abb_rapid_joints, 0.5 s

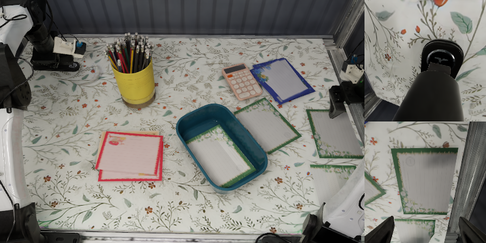R joints -26 111 88 -67 0 -25, 328 -460 94, -1 0 -100, 0 -100 0, 85. L joints 8 148 140 -64 -4 94, 563 401 60, 29 11 -95, -95 -7 -30, 30. Camera -129 -41 704, 57 3 -82, 2 -100 -2
T_ROB_R: MoveAbsJ [-26.1,111.0,88.2,-67.2,0.3,-25.3], vmax, fine, tool0;
T_ROB_R: g_MoveTo 84.5;
T_ROB_L: MoveAbsJ [8.5,148.4,140.2,-63.8,-3.8,94.1], vmax, fine, tool0;
T_ROB_L: g_MoveTo 30.2;

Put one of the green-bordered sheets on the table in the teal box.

T_ROB_R: MoveAbsJ [-26.0,112.1,82.7,-60.4,0.4,-25.5], vmax, fine, tool0;
T_ROB_R: g_MoveTo 85.0;
T_ROB_L: MoveAbsJ [9.2,134.5,114.0,-52.8,-3.5,95.4], vmax, fine, tool0;
T_ROB_L: g_MoveTo 26.7;
